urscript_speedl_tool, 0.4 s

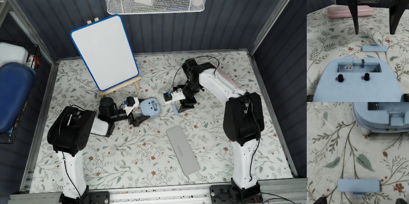R 101 787 383, -41 90 -15, -32 1 95, 69. L -60 799 366, 93 18 32, 33 -1 -94, 87. Camera 836, -2 89 45, 100 2 0

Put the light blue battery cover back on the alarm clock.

speedl(in_tool([-0.012, -0.003, 0.046, -0.01, -0.01, 0.01]), a=5) # right
rq_move(55) # right
speedl(in_tool([0.000, 0.000, 0.000, 0.00, 0.00, 0.00]), a=5) # left
rq_move(33) # left
